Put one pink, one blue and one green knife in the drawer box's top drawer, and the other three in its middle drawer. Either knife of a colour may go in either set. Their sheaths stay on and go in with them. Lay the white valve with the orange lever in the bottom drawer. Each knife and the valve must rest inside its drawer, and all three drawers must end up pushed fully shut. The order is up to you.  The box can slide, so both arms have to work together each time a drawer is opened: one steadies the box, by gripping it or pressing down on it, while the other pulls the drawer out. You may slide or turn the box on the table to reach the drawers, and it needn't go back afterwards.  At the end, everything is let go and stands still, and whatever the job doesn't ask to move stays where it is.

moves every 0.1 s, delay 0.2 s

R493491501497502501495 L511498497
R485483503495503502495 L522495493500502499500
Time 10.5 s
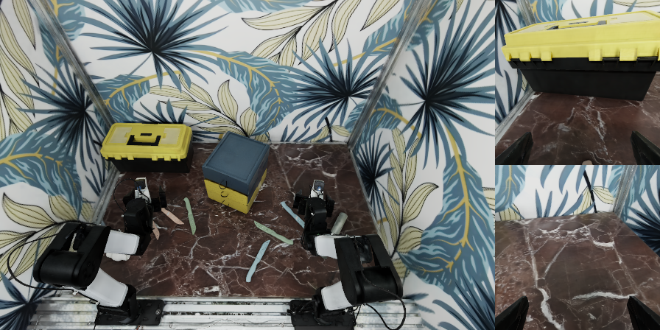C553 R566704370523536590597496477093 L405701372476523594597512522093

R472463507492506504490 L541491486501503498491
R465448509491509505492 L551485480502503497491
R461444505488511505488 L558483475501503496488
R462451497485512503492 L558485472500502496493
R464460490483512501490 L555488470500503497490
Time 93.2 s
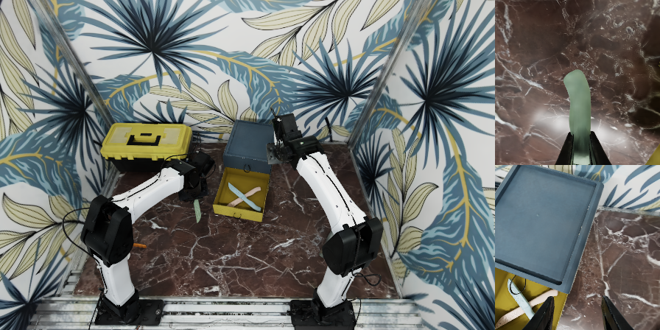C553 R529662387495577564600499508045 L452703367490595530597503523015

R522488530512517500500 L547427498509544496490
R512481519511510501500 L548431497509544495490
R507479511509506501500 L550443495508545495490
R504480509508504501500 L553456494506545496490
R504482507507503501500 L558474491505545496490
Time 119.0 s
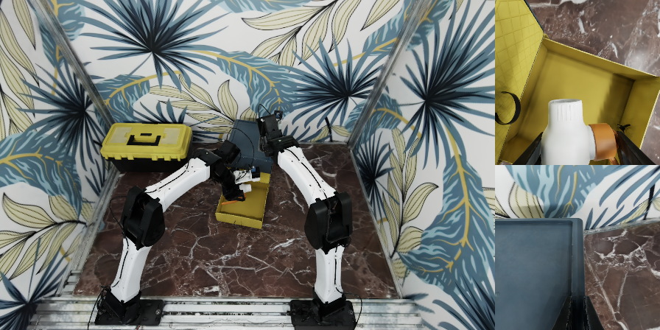C553 R527673408514566574598501481011 L496703370545589506516499401065

L499497503
L499497502
L500497502
L500497502
L500497502
L500497502
L500497502
L500498502
L499498502
L499498501
L499498501
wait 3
L501508499
L502516498500498500490
L501528498
L499538496
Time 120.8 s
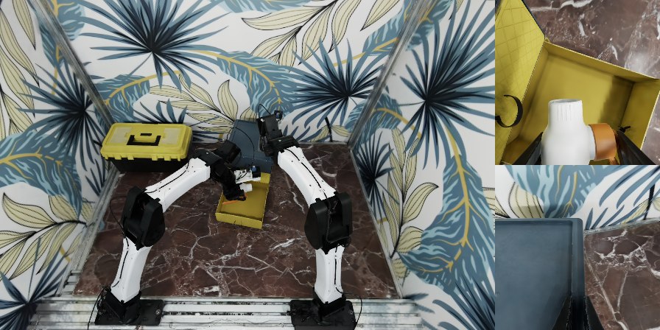C553 R527673408514566574598501481011 L497703370547588507515500401065

L500539497
L501537499
L502535500
L501536499
L500536498
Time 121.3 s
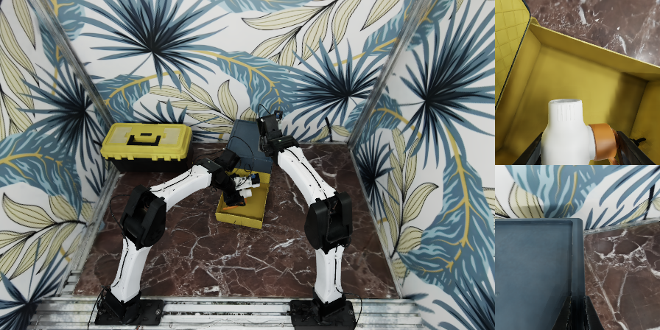C553 R527673408514566574598501481011 L497713370547588508516500401065

L500538497
L499534496497499502490
L498532495496499503490
L497530494495499504520
L496529493495499504520
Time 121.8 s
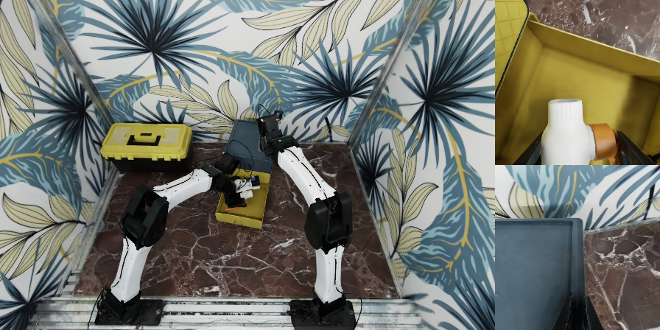C553 R527673408514566574598501481011 L498717371549586511516504401065

L496529492495499504518
L495529491494499504500
L494529490494499505500
L495523491495500504500
L497512494497500503500
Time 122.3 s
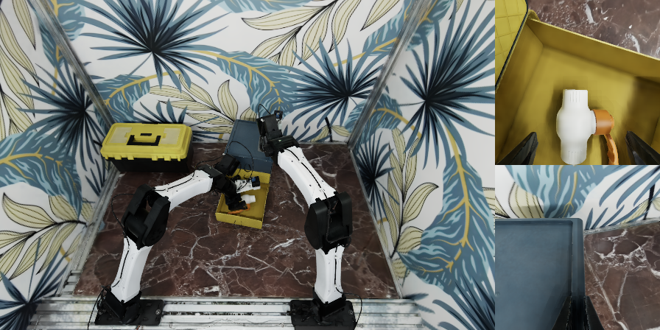C553 R527673408514566574598501481011 L498719371549586511517503401084

L499502498
L500485499
L500473500
L500456500
L501441501501500498500
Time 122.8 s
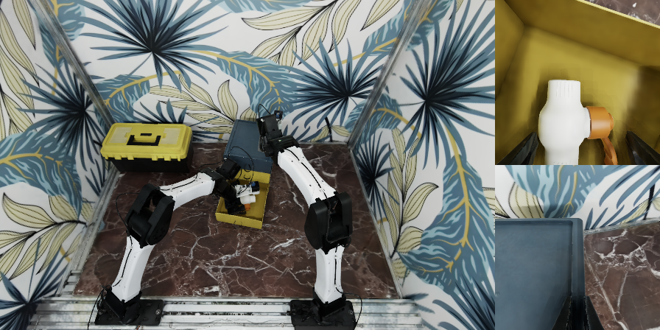C553 R527673408514566574598501481011 L497725369546588508517500401084

L501429500502500496500
L499420497502500495500
L496431480503489490500
L492446463504478486500
L489466450505470483500
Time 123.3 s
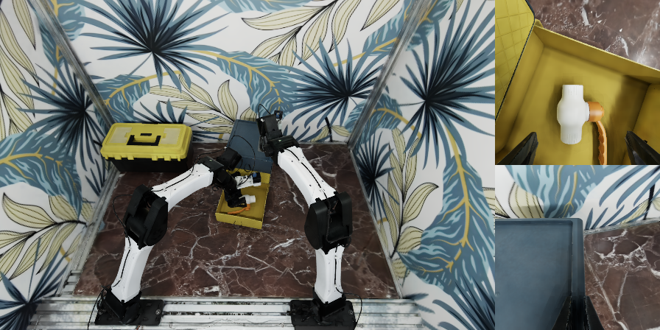C553 R527673408514566574598501481011 L498709370546588508519500402084

L495472458510465480500
L499476476516462477494
L498479486519460475494
L496480494523459474494
L494479497526459473500
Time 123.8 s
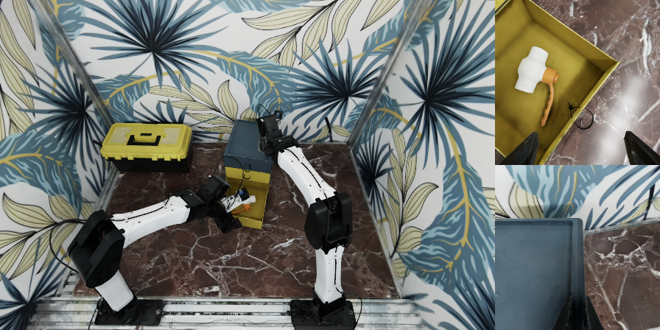C553 R527673408514566574598501481011 L490707345550583526549498413080

L494480500529459473500
L493481503530459473500
L497490508532458474494
L500500511533458475494
L505514523531460478494
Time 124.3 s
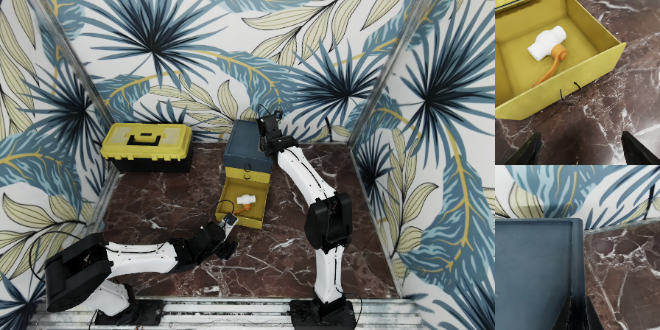C553 R527673408514566574598501481011 L487714333545563563579506439075

L507516533530462479500
L510494551524471479500
L512477561518481482500
L503478565510489491500
L504481569507494495500
